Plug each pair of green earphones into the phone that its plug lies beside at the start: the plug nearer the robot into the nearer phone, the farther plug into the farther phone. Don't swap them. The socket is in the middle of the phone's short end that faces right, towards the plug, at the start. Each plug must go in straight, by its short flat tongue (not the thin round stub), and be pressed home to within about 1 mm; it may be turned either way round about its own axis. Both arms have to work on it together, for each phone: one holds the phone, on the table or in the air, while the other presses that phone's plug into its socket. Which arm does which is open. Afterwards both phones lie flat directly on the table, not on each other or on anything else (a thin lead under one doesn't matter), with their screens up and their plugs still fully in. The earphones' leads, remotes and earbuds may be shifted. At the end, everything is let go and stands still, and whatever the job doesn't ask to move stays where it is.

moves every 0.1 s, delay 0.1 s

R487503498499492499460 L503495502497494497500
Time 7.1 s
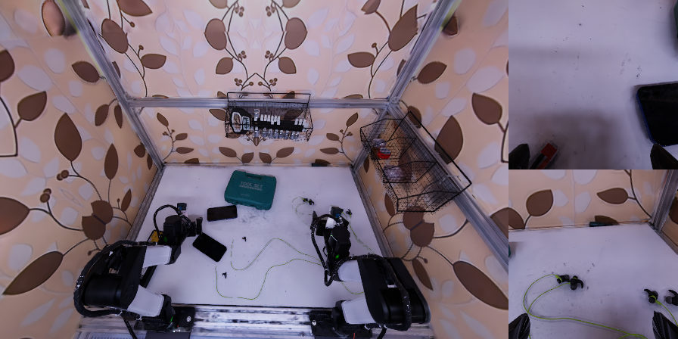C550 R569700356513525596599502486093 L419715362503558582600498497093

R474505496498484497460 L506490503495487494500
R463507494497478496460 L508485507493482491500
R457508493497474495479 L507479510494478490500
R453506492497472494490 L503484508493475489500
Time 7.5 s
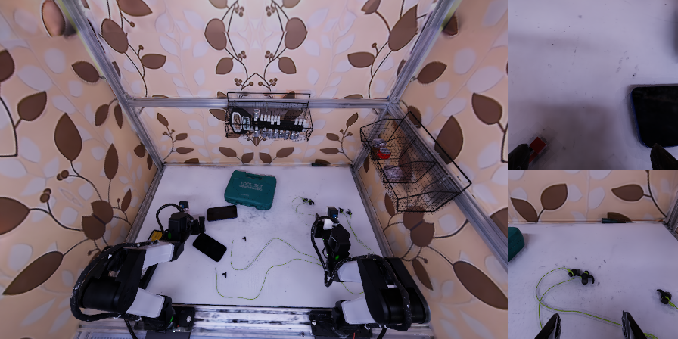C550 R564701355503528596600500497039 L422713363499563578600494506093

R452505491497471494500 L502493503491474489500
R451504491497471494500 L501497500489473489500
R451501491498471495500 L502499500489473489500
R451499493498471495500 L502502500488473490500
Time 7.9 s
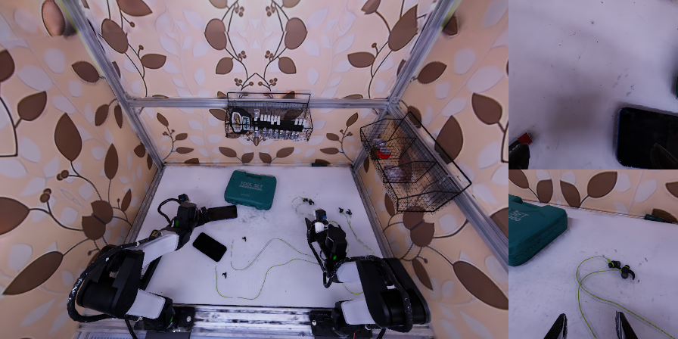C550 R551705353479533592597496524033 L425709366490569572595484528093

R452497494499471495500 L502504498488473490500
R452496494499470495500 L502504497487474491500
R453498493499470495500 L502502497488474491500
R452500491498470495500 L503501497488474491500
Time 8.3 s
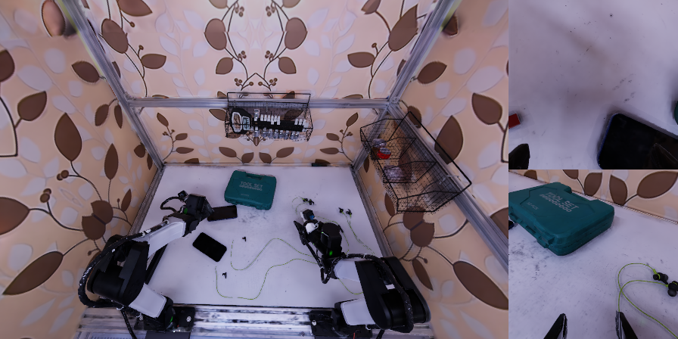C550 R538705352457537582587493549033 L428708369483577561584479550093

R452503490497470495500 L504502496488474491500
R453507488496471495500 L504502495488474491500
R454508487495471495500 L504502494487475491500
R455508487495471495500 L505503493487475491500
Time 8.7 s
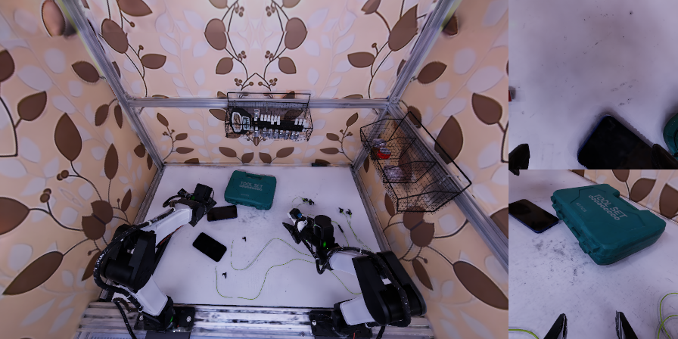C550 R524705351438541567570490571033 L430707372479585549567476570093

R455507486495470495500 L507504493486476491500
R456507486495470495500 L508507492486476490500
R457509484495470495500 L509508491486476490500
R457510483495471495500 L509509490485476490500
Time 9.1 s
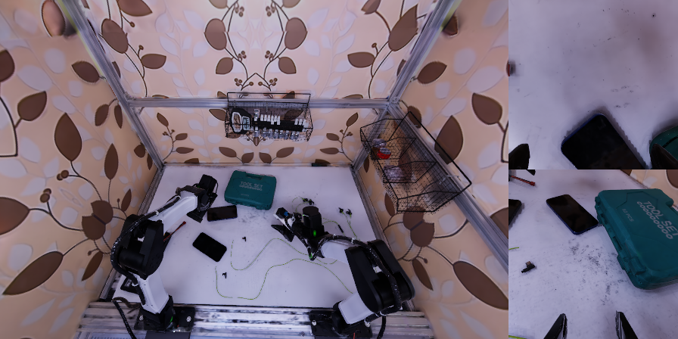C550 R511706350425547547548490587033 L432707374478591536547478586093

R458510481494471495500 L509508490485476490500
R459509480494471495500 L509507491485476490500
R460508481494470495500 L508507489485476490500
R463512480493472495500 L508508489485477490500
